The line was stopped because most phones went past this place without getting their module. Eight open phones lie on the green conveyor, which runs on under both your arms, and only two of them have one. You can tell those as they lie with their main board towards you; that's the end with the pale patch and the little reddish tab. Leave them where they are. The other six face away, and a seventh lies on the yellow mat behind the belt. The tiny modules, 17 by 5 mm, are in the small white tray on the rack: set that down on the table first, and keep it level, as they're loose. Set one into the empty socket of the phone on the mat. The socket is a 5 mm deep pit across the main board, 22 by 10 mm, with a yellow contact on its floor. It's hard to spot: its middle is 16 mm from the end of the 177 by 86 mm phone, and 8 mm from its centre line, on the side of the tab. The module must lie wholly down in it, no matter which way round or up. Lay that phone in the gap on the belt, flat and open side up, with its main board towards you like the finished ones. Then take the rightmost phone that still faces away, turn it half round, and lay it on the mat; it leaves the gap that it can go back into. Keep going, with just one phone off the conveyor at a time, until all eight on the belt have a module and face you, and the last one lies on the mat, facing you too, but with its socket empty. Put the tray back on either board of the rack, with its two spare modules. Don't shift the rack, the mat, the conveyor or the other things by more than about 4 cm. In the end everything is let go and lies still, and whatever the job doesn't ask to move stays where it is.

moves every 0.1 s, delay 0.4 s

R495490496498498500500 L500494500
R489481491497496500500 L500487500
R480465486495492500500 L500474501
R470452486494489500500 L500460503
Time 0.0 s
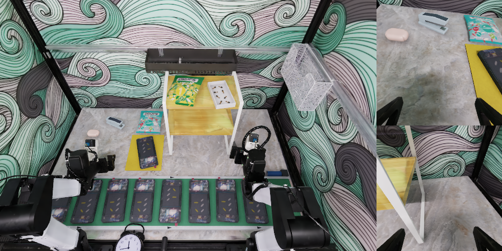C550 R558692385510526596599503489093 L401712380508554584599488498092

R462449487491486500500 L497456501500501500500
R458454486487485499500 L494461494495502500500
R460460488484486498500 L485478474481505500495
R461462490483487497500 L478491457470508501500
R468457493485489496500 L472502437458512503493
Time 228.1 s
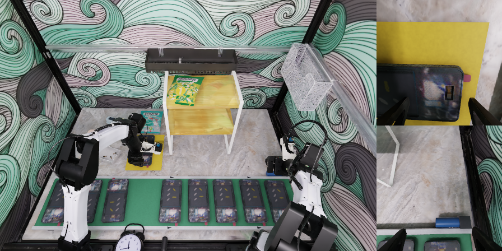C550 R588694364500572569600501499089 L442723382513599501501500400076

L500511500
L500514499
L500513498
L500515498
L500500500500500500500
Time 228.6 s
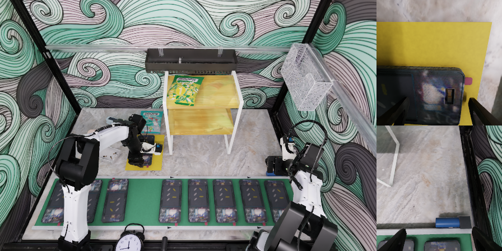C550 R588694364500572569600501499089 L443724383513599501501501400076

hold
L500499500
L500499499
L500498499
L499497499
L499497499
L500498499
L500500499
L499500499500500500460
L499500499500500500460
L500500499500500500460
L499501499500500501460
L499500499500500501460
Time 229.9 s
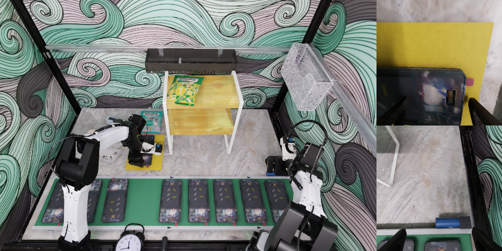C550 R588694364500572569600501499089 L443725383514599502501502400068

L499500499500500501460
L499492499
L499484499
L500471500
L500458501
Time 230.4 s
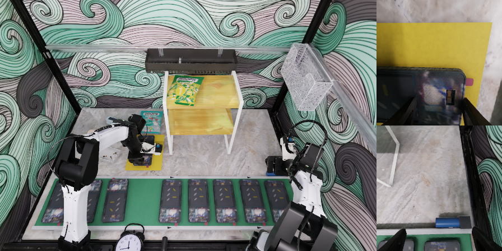C550 R588694364500572569600501499089 L443724383514599502500502400058

L501447500
L502442499503500499490
L504449481503500499490
L506460464
L508474440
L512484426
L514489423
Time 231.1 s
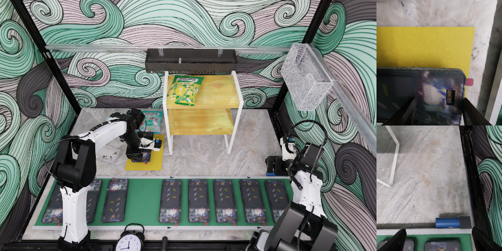C550 R588694364500572569600501499089 L442714382514599500500500400058

L515489428504497499490
L515490433506496499490
L515491433506495499490
L513495436505494499490
L511497439504493500490
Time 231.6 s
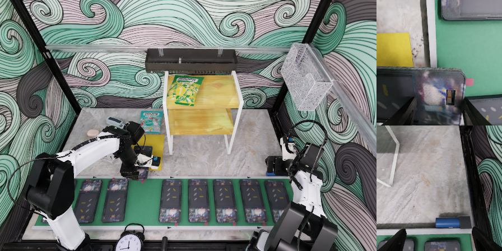C550 R588694364500572569600501499089 L444707352512599496497496400058

L508504458504492500490
L506511474503492500490
L504517493503491500490
L505520503504492499490
L507517508505495498490
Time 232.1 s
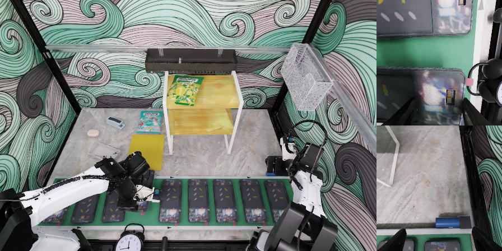C550 R588694364500572569600501499089 L450706321512599498493498400058

L508514510505497498490
L508508510505498498490
L507503509504498499490
L506500508504498499490
L505500507504498500490
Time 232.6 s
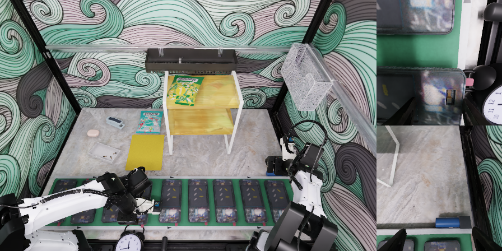C550 R588694364500572569600501499089 L449714315511599498499498400058

L504500506503498500490
L503500506503499500490
L502500505
L502499504
L502499503
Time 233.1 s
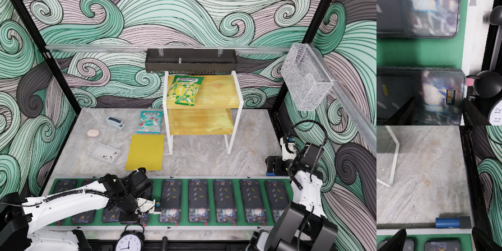C550 R588694364500572569600501499089 L450715315513599499500499400058

L502499502
L501499501
L501498501
L501498501
L501498501
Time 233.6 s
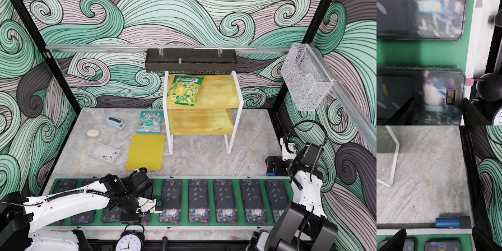C550 R588694364500572569600501499089 L450716317512599501501501400058

L501498501
L501498501
L501498500
L501498500
L501498500
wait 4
L500502501
L500504502
L501507502
L501510502
L501510501
L499513500
L497516499
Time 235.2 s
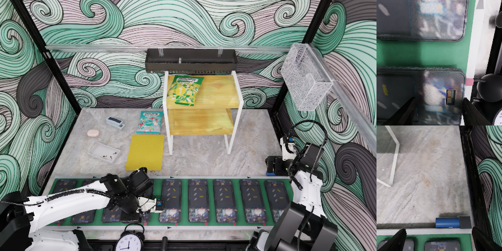C550 R588694364500572569600501499089 L451716317513599502501502400058

L496518498
L495519497
L496518497
L497518498
L496518498
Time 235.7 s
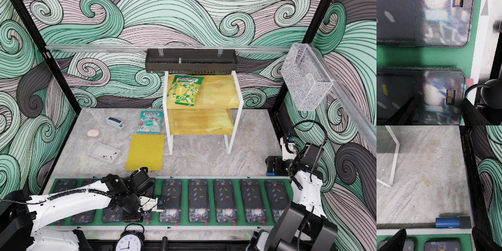C550 R588694364500572569600501499089 L452717318514599503501503400058

L500500500500500500490
hold
hold
hold
L500500500500500500514
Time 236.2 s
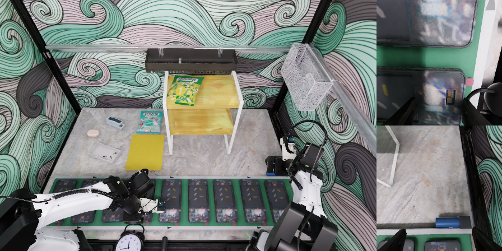C550 R588694364500572569600501499089 L452719318514599503501503400058

L500501500500500500514
L500501500500500500513
hold
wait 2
L499494499
L499488499
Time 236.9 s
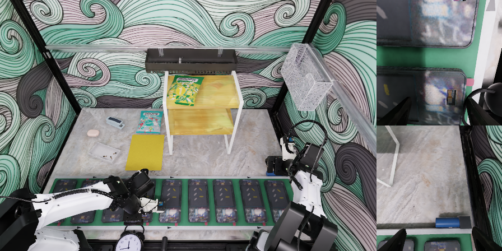C550 R588694364500572569600501499089 L452719318514599503501503400070

L499479500
L498473499
L489478504498500503500
L480485508496500505500
L462495522494500508500
L451500531492502510500
L443503540491504511506
L442504541489507511506
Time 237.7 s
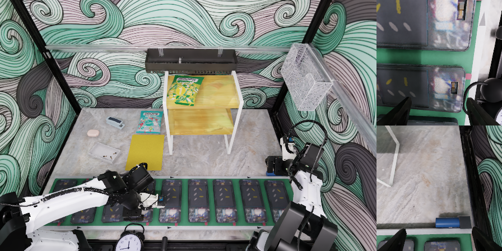C550 R588694364500572569600501499089 L453711321516599505502505400070

L447505537490508509505
L452506532490509509500
L467510517492509507500
L478514506492508505500
L489516495493507503500
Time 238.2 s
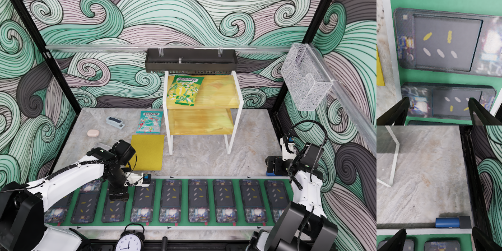C550 R588694364500572569600501499089 L434709339506600501509500400076

L494517494495504502500
L496514494496502501500
L496512492495501501500
L496511491495501501500
L495510490494501501500
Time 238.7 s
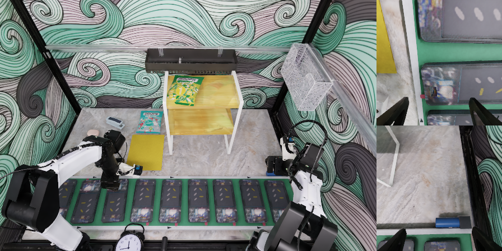C550 R588694364500572569600501499089 L424712348500600496503496400077

L495510490494501501500
L495509489494500501500
L496508490495500501500
L498504493496500501500
L499502495
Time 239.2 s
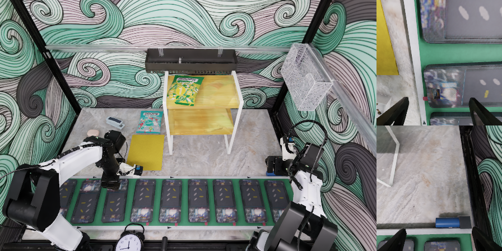C550 R588694364500572569600501499089 L424713349500600497501497400077

L500500497
hold
hold
hold
hold
